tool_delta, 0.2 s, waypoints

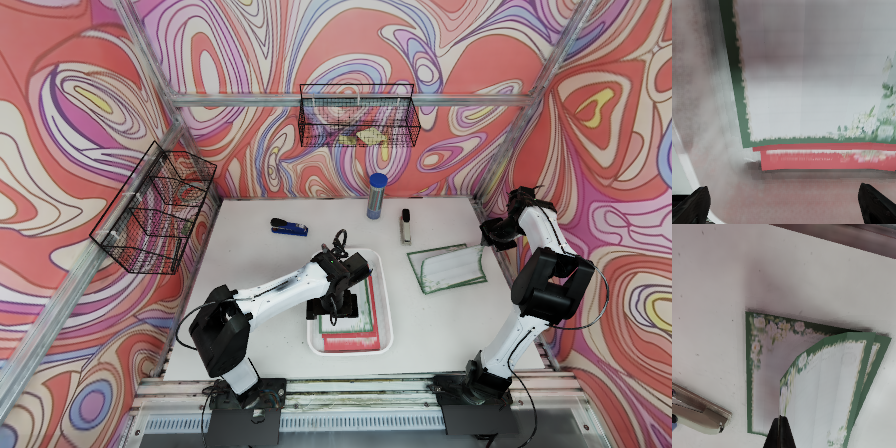R 490 752 532, -7 96 27, 27 28 -92, 1. L -14 773 300, 0 100 -1, 100 0 4, 91. Camera 882, 0 77 64, 100 0 0

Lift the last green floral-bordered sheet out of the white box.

R498487510503499502499 L500500500500500500501
